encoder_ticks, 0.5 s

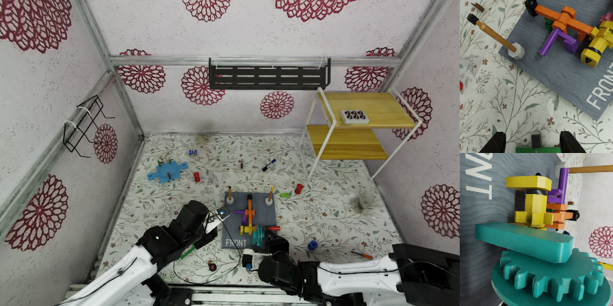R joints 79 86 27 5 51 -41, 184 -48 75, 84 22 -49, 48 8 87, 32. L joints -39 50 33 -33 -5 25, 210 154 139, 56 -34 -75, -78 -52 -35, 43. Camera -74 76 833, 65 2 -76, 2 -100 -1
2950,3023,2355,2109,2632,1587,32,1601,2615,2422,1672,1988,2335,43

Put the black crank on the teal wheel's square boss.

2967,3061,2410,2072,2657,1666,0,1601,2615,2422,1672,1988,2335,43
